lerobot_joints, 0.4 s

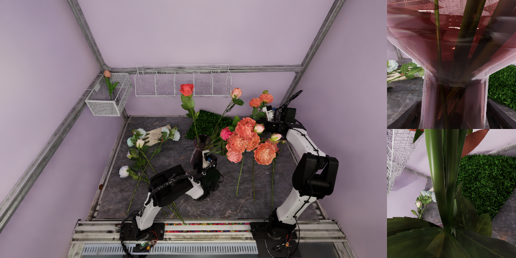R joints -11 103 84 -27 -54 16, 473 -260 215, 56 71 -43, 21 -62 -76, 2. L joints -62 120 51 69 -77 2, 337 19 126, 97 25 -1, 25 -97 -4, 80. Camera -121 60 878, 65 0 -76, 0 -100 -1
{"right_j1.pos": -10.7, "right_j2.pos": 103.3, "right_j3.pos": 84.1, "right_j4.pos": -26.9, "right_j5.pos": -53.7, "right_j6.pos": 16.4, "right_grip.pos": 2, "left_j1.pos": -62.3, "left_j2.pos": 120.1, "left_j3.pos": 50.7, "left_j4.pos": 69.4, "left_j5.pos": -76.6, "left_j6.pos": 1.8, "left_grip.pos": 86}

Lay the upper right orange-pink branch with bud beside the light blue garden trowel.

{"right_j1.pos": -8.7, "right_j2.pos": 114.4, "right_j3.pos": 94.5, "right_j4.pos": -39.3, "right_j5.pos": -51.3, "right_j6.pos": 9.6, "right_grip.pos": 0, "left_j1.pos": -62.3, "left_j2.pos": 120.1, "left_j3.pos": 50.7, "left_j4.pos": 69.4, "left_j5.pos": -76.6, "left_j6.pos": 1.8, "left_grip.pos": 42}
